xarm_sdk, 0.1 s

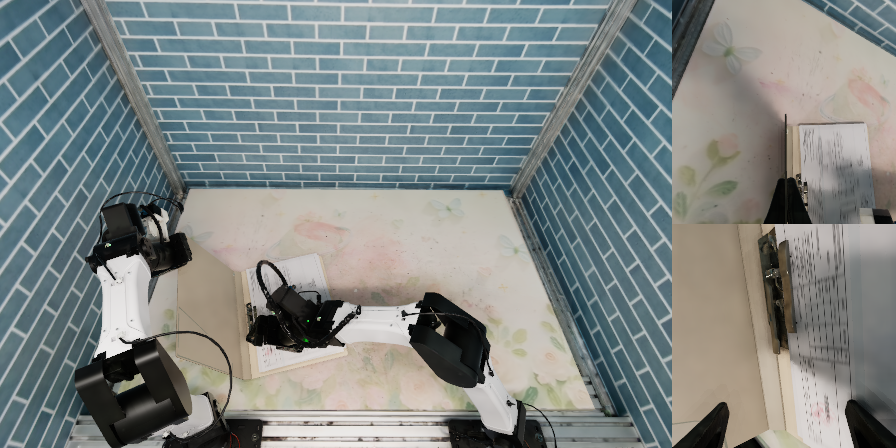R 201 215 45, 10 67 -74, 11 -75 -66, 79. L 345 393 203, 61 -15 -78, 23 -91 35, 3. Camera -130 55 896, 63 -1 -78, 0 -100 1
right.set_servo_cartesian([201.2, 214.7, 45.3, -138.4, -8.2, 0.8])
right.set_gripper_position(731)
left.set_servo_cartesian([344.6, 392.8, 202.8, 155.6, -31.2, 27.5])
left.set_gripper_position(24)

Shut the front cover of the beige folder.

right.set_servo_cartesian([206.9, 206.8, 100.2, -128.3, -6.7, -3.6])
right.set_gripper_position(735)
left.set_servo_cartesian([343.6, 391.8, 204.8, 156.2, -31.7, 26.9])
left.set_gripper_position(0)
